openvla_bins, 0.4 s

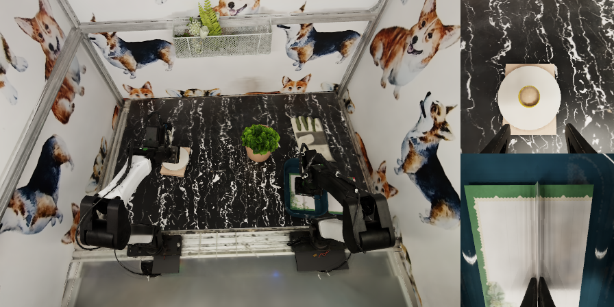R 303 156 1017, 5 39 92, 99 7 -8, 2. L -239 -3 1004, 10 -5 99, 99 11 -9, 55. Camera 983, -3 -52 -86

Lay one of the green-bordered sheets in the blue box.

128 128 128 128 127 129 0 128 128 128 128 128 128 155
